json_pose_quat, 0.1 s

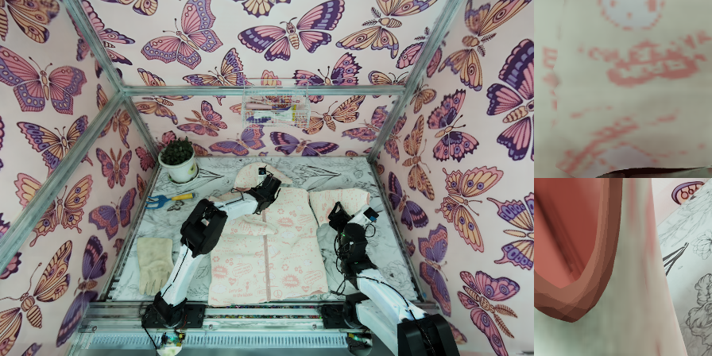R 322 -299 177, 97 -17 -17, -24 -75 -62, 61. L 505 10 44, 76 5 -65, 5 -100 -1, 11. Camera -106 -17 909, 62 1 -79, 0 -100 0
{"right": {"position": [0.322, -0.299, 0.177], "rotation": [0.160, -0.698, 0.315, -0.622], "gripper": 0.061}, "left": {"position": [0.505, 0.010, 0.044], "rotation": [0.016, -0.909, -0.020, -0.416], "gripper": 0.011}}

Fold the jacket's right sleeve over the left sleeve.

{"right": {"position": [0.321, -0.246, 0.203], "rotation": [0.107, -0.726, 0.167, -0.658], "gripper": 0.060}, "left": {"position": [0.505, 0.012, 0.036], "rotation": [0.028, -0.915, -0.014, -0.401], "gripper": 0.030}}
